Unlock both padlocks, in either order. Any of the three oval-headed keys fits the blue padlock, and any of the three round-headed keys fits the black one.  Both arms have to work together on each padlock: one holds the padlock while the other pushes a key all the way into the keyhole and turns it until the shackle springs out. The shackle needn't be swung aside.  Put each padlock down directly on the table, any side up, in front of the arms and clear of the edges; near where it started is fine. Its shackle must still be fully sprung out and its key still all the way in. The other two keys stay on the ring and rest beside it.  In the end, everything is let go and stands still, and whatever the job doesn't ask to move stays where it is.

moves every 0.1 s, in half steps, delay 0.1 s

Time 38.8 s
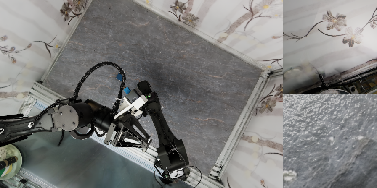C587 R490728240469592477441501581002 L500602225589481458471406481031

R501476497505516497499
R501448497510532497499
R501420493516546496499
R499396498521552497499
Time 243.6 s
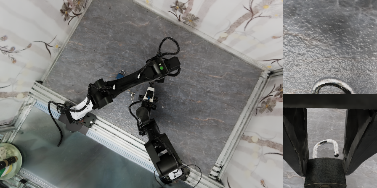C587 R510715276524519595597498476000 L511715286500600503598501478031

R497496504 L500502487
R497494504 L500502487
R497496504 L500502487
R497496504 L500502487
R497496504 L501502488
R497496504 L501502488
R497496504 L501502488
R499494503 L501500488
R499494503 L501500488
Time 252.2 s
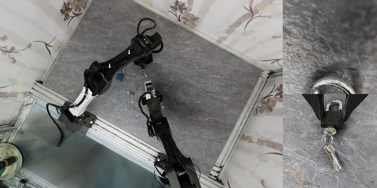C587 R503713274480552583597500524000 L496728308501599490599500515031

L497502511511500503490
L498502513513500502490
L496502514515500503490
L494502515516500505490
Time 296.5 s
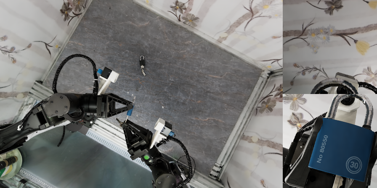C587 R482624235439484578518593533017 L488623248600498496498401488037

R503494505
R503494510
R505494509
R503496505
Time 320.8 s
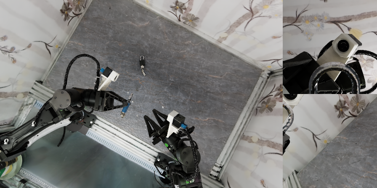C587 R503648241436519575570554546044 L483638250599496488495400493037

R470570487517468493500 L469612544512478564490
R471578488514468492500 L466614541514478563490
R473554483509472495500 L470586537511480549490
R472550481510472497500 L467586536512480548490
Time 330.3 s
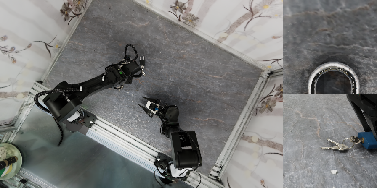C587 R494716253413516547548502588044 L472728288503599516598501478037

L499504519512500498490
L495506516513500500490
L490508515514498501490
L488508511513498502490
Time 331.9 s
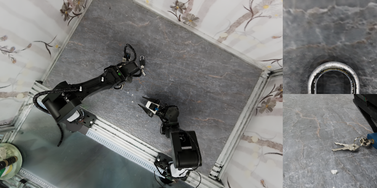C587 R494716253413516547548502588044 L472728293506596527598500478037

hold
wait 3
L498500496498500501523
L499500498498500501523
L502500499499500498516
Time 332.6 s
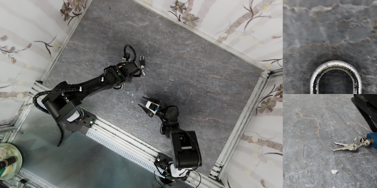C587 R494716253413516547548502588044 L471728292503596526598503479058

L506502499
L509500500
L509502500
L508476498
L508452498
L509416500
L513386507
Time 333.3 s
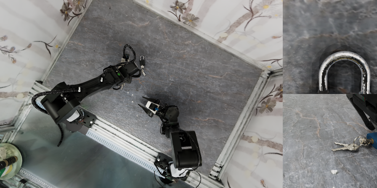C587 R494716253413516547548502588044 L470725291502597525598504479059

L481386519
L440402523
L408434523
L406456524
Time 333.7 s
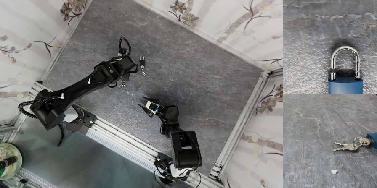C587 R494716253413516547548502588044 L464709295506596528598500480059

L422474515495504503500
L449488507495506503500
L461488508496506502500
L465488507499506498500
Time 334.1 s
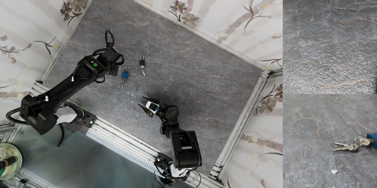C587 R494716253413516547548502588044 L453706298503597526598502480059

L465486510
L469486510
L479488511
L484490509
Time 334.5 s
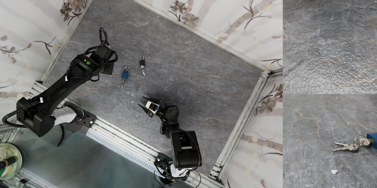C587 R494716253413516547548502588044 L447705299504597525598502479059

L486490508
L486490508
L486488508
L486490508
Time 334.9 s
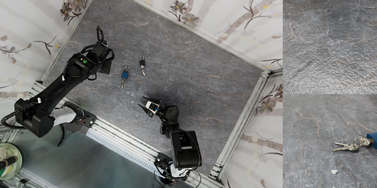C587 R494716253413516547548502588044 L444704300504597525598502479059

L492492507
L498492505
L502492504
L502492504
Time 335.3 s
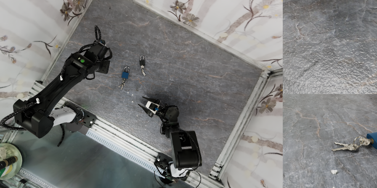C587 R494716253413516547548502588044 L443704300504597525598502478059

L502492504
L503492505
L501494506
L501494506
L503496505
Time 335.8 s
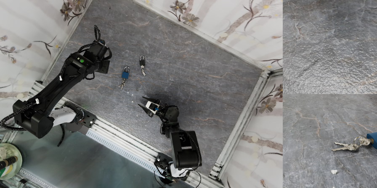C587 R494716253413516547548502588044 L443704300505597525598501478059

L503496505
L502496504
L502496504
L502496504
L502496504
L502498504
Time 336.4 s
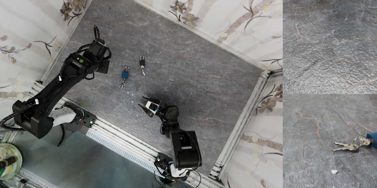C587 R494716253413516547548502588044 L443704300505597525598501478059

L502498504
L502498504
L502498504
L502498504
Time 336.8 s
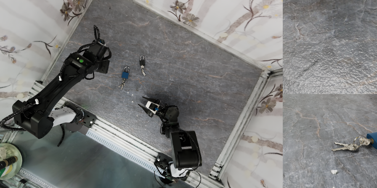C587 R494716253413516547548502588044 L443704300505597525598501478059

hold
hold
hold
hold
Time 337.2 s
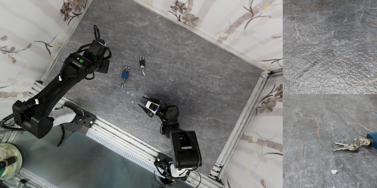C587 R494716253413516547548502588044 L443704300505597525598500478059

hold
hold
hold
hold
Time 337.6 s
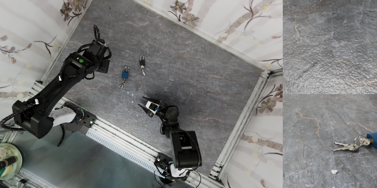C587 R494716253413516547548502588044 L443703300505597526598500478059

done
